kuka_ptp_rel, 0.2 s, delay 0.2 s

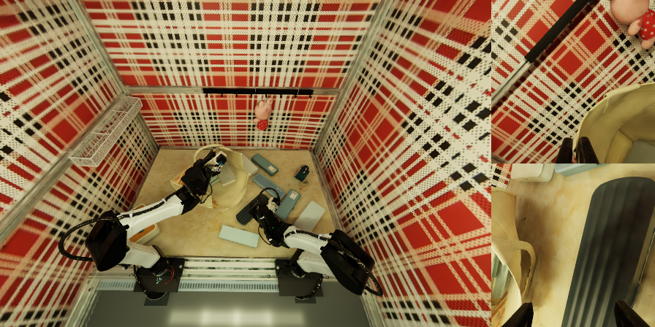R joints 46 68 17 16 18 76, 256 -121 74, 76 32 -57, -30 -61 -73, 62. L joints -40 83 53 36 -33 48, 396 85 338, 99 -15 7, -6 -71 -71, 5. Camera -121 -65 895, 64 0 -77, 1 -100 1

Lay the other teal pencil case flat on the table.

R: PTP_REL {A1 -1.78, A2 -1.29, A3 0.70, A4 0.14, A5 -3.25, A6 -8.76}
R: GRIP(62.3)
L: PTP_REL {A1 0.00, A2 -0.04, A3 0.10, A4 -0.14, A5 0.00, A6 0.00}
L: GRIP(0.0)
